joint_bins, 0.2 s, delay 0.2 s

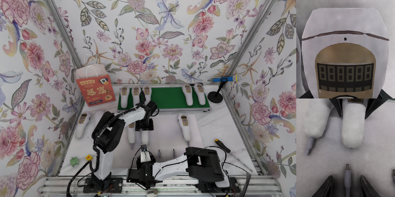R joints 88 119 69 -26 52 71, 147 85 19, 79 10 -60, 15 -99 3, 45. L joints -36 114 80 -53 -3 -38, 314 91 26, 7 0 -100, 6 -100 0, 64. Camera -136 62 875, 64 1 -76, 0 -100 -1

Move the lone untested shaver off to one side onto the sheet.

128 128 128 129 128 127 121 128 128 128 128 128 128 92
